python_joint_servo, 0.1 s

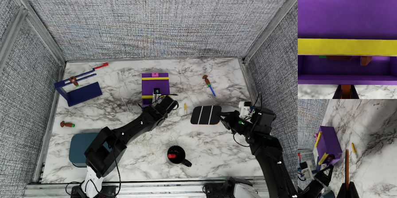R joints -14 66 41 -22 -38 45, 315 -277 153, 67 47 -58, -34 -49 -80, 4. L joints -45 121 87 -29 -23 -39, 398 5 51, 58 0 -82, 0 -100 1, 10. Camera 32 49 914, 44 -1 -90, -2 -100 0
right.servo_j([-0.237, 1.149, 0.708, -0.376, -0.668, 0.782])
right.gripper.move(0.004)
left.servo_j([-0.779, 2.105, 1.510, -0.498, -0.406, -0.689])
left.gripper.move(0.010)

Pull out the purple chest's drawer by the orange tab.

right.gripper.move(0.000)
left.servo_j([-0.878, 2.018, 1.404, -0.548, -0.448, -0.809])
left.gripper.move(0.000)
